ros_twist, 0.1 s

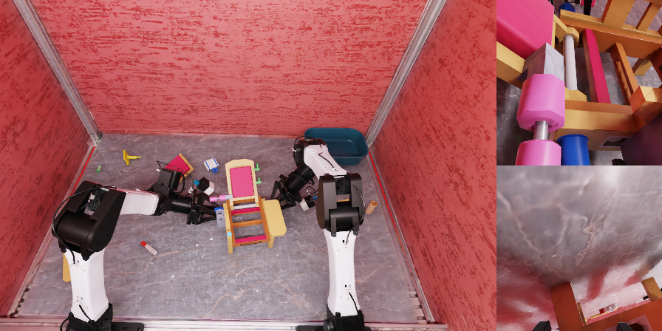R 386 -158 47, -32 57 -75, -94 -12 31, 38. L 352 34 52, 0 -93 -36, -96 -10 26, 35. Camera -117 -55 872, 63 -1 -78, 1 -100 2

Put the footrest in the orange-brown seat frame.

right_twist: {linear: {x: 0.001, y: 0.003, z: 0.004}, angular: {x: 0.03, y: -0.01, z: -0.01}}
right_gripper: {position: 0.039}
left_twist: {linear: {x: 0.004, y: -0.003, z: 0.001}, angular: {x: 0.00, y: 0.00, z: 0.00}}
left_gripper: {position: 0.035}
